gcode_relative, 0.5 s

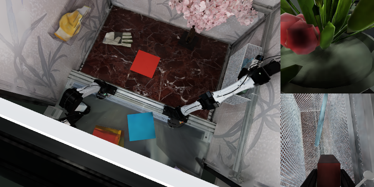R 328 -567 325, 45 -23 -86, -10 -97 21, 36. L -422 457 42, -87 47 -16, 47 88 0, 78. Camera -177 -76 1176, 19 8 -98, 36 -93 0

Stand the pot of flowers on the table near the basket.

T1 G91 G1 X-1.1 Y-0.2 Z-1.7 A0.1 B0.4 C0.2 S0.0
T2 G91 G1 X-0.1 Y0.4 Z0.9 A0.1 B0.2 C-0.1 S36.5
